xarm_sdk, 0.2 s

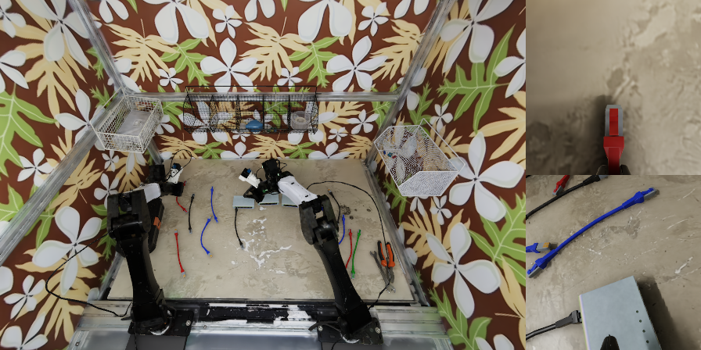R 483 64 66, 3 80 -60, 94 -23 -27, 0. L 559 396 19, 63 -12 -77, -20 -98 -1, 6. Camera -97 -48 886, 65 4 -76, 4 -100 -2
right.set_servo_cartesian([482.8, 64.1, 65.6, -156.0, -49.1, 57.4])
right.set_gripper_position(0)
left.set_servo_cartesian([559.3, 396.3, 19.0, -179.3, -40.1, -11.9])
left.set_gripper_position(50)

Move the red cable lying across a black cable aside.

right.set_servo_cartesian([482.8, 64.2, 65.7, -156.0, -49.2, 57.6])
left.set_servo_cartesian([558.0, 394.0, 15.9, -179.7, -39.8, -12.3])
left.set_gripper_position(0)
